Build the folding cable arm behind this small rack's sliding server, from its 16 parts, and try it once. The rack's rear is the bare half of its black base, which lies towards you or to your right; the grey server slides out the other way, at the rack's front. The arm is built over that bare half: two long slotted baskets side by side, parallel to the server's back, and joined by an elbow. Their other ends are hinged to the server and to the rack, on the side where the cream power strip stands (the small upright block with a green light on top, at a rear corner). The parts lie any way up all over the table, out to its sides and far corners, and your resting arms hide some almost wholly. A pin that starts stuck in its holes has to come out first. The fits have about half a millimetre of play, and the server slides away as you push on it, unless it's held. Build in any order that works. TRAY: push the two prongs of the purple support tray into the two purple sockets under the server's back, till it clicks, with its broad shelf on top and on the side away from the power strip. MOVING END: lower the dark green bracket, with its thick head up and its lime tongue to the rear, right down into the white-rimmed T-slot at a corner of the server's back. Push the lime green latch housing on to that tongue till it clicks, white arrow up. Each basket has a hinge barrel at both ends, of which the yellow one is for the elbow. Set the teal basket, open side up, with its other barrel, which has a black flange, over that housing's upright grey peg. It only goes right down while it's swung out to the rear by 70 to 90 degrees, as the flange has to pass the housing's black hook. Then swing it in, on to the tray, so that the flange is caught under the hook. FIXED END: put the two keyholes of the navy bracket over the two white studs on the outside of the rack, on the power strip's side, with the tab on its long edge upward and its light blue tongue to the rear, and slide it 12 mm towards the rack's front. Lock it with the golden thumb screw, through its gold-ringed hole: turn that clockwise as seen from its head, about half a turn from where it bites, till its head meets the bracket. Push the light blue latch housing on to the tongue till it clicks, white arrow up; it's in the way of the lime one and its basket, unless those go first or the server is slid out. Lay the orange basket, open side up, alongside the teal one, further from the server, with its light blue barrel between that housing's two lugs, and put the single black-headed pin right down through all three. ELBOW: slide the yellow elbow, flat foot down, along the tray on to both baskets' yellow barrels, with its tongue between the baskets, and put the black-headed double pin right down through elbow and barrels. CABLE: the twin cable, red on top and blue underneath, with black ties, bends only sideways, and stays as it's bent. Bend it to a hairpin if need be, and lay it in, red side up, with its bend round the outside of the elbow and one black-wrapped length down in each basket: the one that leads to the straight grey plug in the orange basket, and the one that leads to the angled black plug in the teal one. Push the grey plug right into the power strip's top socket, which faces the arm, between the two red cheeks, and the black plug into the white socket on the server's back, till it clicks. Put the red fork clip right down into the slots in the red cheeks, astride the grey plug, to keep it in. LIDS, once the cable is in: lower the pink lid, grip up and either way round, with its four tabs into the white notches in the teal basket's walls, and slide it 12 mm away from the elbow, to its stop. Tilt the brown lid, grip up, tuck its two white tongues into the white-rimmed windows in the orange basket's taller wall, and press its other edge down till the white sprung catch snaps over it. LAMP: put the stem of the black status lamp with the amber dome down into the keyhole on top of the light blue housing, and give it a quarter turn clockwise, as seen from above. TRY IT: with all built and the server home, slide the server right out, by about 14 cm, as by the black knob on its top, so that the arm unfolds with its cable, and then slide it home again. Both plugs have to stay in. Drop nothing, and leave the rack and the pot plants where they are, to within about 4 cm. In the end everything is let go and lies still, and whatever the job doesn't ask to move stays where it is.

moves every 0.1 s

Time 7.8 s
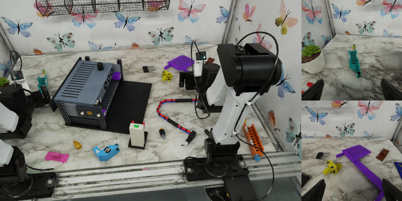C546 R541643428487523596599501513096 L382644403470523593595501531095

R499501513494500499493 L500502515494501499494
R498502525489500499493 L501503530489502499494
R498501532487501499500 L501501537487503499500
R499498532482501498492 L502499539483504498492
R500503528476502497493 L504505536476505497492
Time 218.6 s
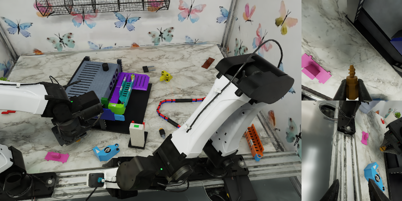C546 R465651319420553528498451587050 L433658357485594530582495557019

L510484504501526501490
L512487506502527500490
L514488508504527499490
L514488509505527499490
L515489510506526499490
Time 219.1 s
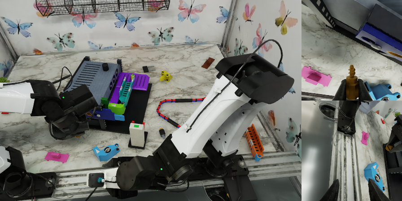C546 R465651319420553528498451587050 L436653358495593536596494529019

L514491510507526499490
L514491510508526500490
L515489510509526499490
L516487511510526499490
L516486511510525499490
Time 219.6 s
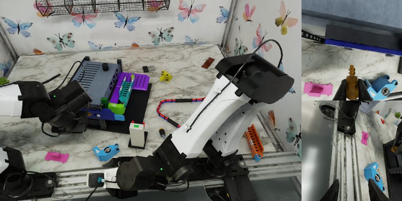C546 R465651319420553528498451587050 L438649361507590543600493498019

L514490509508518499490
L512494507506512499490
L509497505503506499490
L508498504502503498490
L508497504502502498490
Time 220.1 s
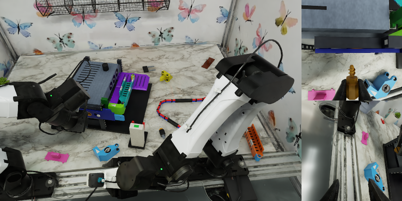C546 R465651319420553528498451587050 L440648362512588545599494485019

L508497504502501497490
L507498504502501498490
L505498503
L503499502
hold
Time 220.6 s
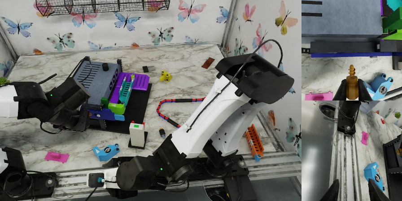C546 R465651319420553528498451587050 L441647363514587547598493484019

hold
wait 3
L501499502
L501499505502500500490
L501498508504500501490
L501497510505499501490
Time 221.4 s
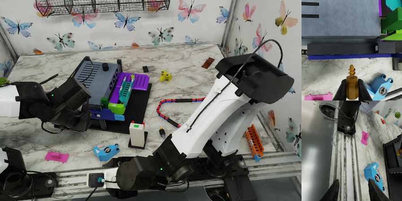C546 R465651319420553528498451587050 L442648364514587547598493483019

L499497509504499501490
L498497507503499501490
L498497506503499500490
L498497505
L498497504
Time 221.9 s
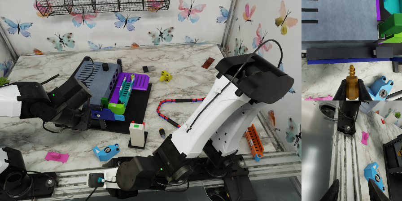C546 R465651319420553528498451587050 L442647365514586549598494483019

L497498504
L497498503
L498498502
hold
hold
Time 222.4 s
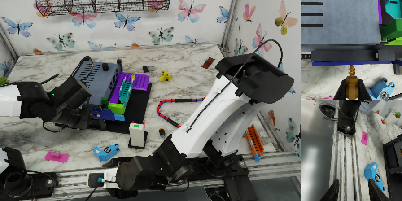C546 R465651319420553528498451587050 L442647366513585550599494484019

hold
hold
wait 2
L500501502
L500501504
L501501506
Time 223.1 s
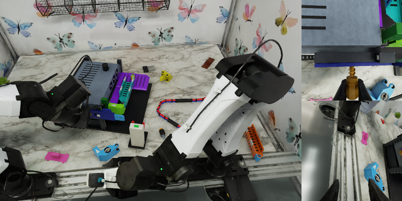C546 R465651319420553528498451587050 L441647367513585551599494484019

L502502506
L504502506500501501490
L504502506
L504501507
L504500509
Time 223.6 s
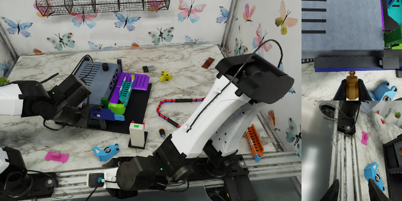C546 R465651319420553528498451587050 L441647368513585551599495483019

L505500508
L504500508
L504500508
L503500508
L503499508
L503499508
L503499508
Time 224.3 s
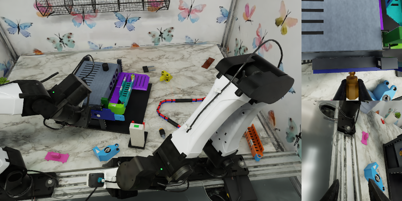C546 R465651319420553528498451587050 L442647368513585550598495482019

L503499508
L503500507
L501499504
L501499504
L502499504
L502499504
L502499504
L501499504
L502499504
L502499504
L501499504
L501499504
L501499501
L500499498
L500499497501499499490
L500499497
L500499497
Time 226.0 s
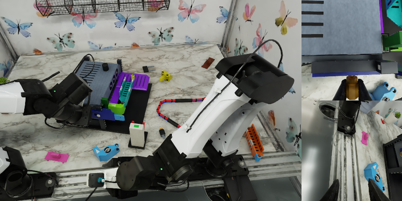C546 R465651319420553528498451587050 L442647369513586550598495483019

L500499497
L500499497
L499499497
L499499498
L499501497
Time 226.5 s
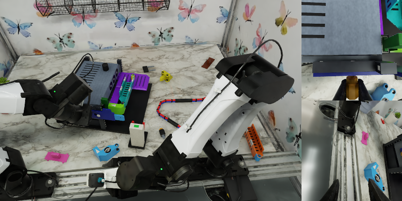C546 R465651319420553528498451587050 L442647369513585551599494485019

L499500497
L499501497
L499501498
L499501498
L499501498
L499501498
L499501498
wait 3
L500501499
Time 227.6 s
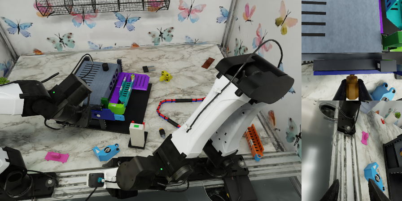C546 R465651319420553528498451587050 L442647369513585552599494484019

L500502499
L501502501
L501501503
L501501504
L502501506499501500490
L502501505
L502501505
L503501505
L503501505
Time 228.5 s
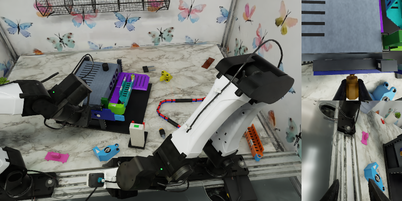C546 R465651319420553528498451587050 L442647369513585551598495483019

L503500505
L502500504
L502499503
L502499503
L502500503
